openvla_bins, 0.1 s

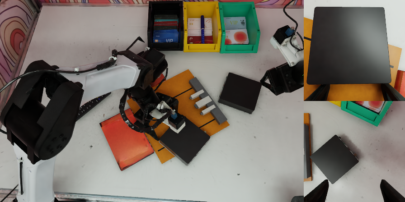R 339 -69 646, -16 -2 99, 91 -39 14, 82. L 39 77 707, 46 70 55, -68 67 -30, 79. Camera 696, -5 -42 -91

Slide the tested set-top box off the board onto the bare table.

128 128 128 128 128 128 229 134 133 125 125 128 118 224
